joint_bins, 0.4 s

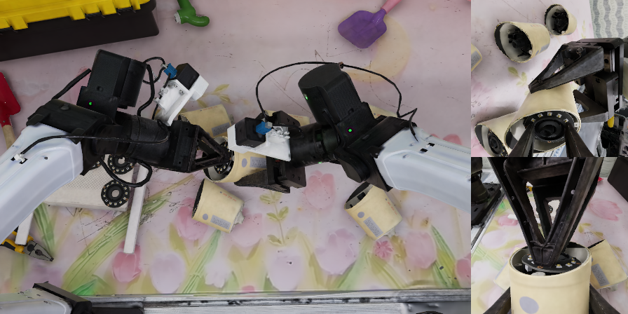R joints 38 101 53 3 -46 -38, 248 52 111, -6 87 -49, 100 9 3, 62. L joints -20 82 50 -34 46 -12, 246 90 141, 1 -78 -63, -31 -60 74, 33. Camera -5 2 861, 33 8 -94, 3 -100 -7

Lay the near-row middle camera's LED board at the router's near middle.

125 127 121 130 127 126 59 149 123 144 84 132 156 0
